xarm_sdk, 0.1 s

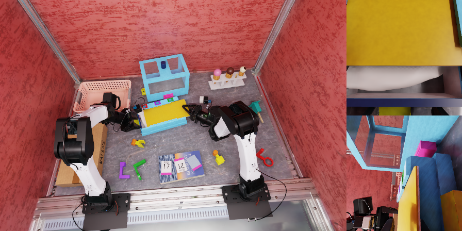R 434 -75 61, 60 80 -6, 6 -13 -99, 21. L 374 183 43, 15 -62 -77, -97 -23 0, 51. Camera -119 4 887, 53 -1 -85, -6 -100 -2
right.set_servo_cartesian([433.9, -75.3, 61.5, -93.7, -7.4, -36.7])
right.set_gripper_position(204)
left.set_servo_cartesian([373.7, 182.7, 43.1, -179.8, -39.7, -76.5])
left.set_gripper_position(482)

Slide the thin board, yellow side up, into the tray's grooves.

right.set_servo_cartesian([444.8, -102.8, 58.0, -94.9, -6.2, -38.4])
right.set_gripper_position(207)
left.set_servo_cartesian([374.7, 182.4, 43.4, -180.0, -39.9, -76.4])
left.set_gripper_position(474)
